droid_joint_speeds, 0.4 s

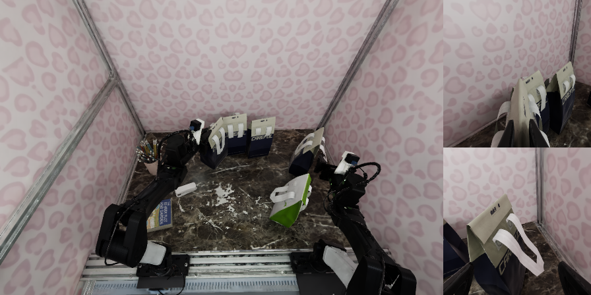R joints -19 55 22 29 -7 7, 339 -394 237, 98 -19 -8, -20 -97 -14, 89. L joints -16 83 55 28 18 5, 441 124 320, 83 -56 -2, -56 -82 -8, 17. Camera -103 70 877, 63 0 -77, -2 -100 -1

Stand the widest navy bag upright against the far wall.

[0.00, 0.00, 0.00, 0.00, 0.00, 0.00, 0.00, 0.41, 0.37, 0.37, -0.02, 0.77, 0.01, 1.00]
